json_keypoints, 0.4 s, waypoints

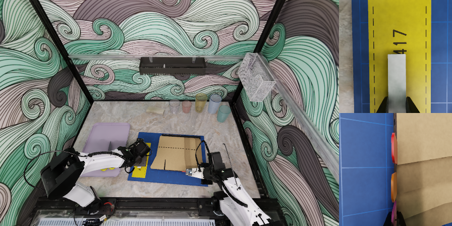R 162 -216 33, 33 40 -86, 94 -6 34, 6. L 238 112 27, 40 -3 -91, -7 -100 0, 18. Camera -127 -68 887, 65 1 -76, 1 -100 0
{"right": {"points": [122.7, -264.3, 135.5, 149.9, -215.6, 28.5, 174.6, -217.1, 37.3]}, "left": {"points": [190.1, 115.1, 136.4, 237.2, 92.5, 26.7, 239.7, 130.8, 26.6]}}

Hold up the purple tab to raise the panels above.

{"right": {"points": [123.0, -264.3, 135.7, 153.5, -215.8, 29.8, 172.3, -217.0, 36.6]}, "left": {"points": [190.9, 114.1, 131.8, 237.9, 84.3, 22.4, 241.4, 136.1, 22.1]}}
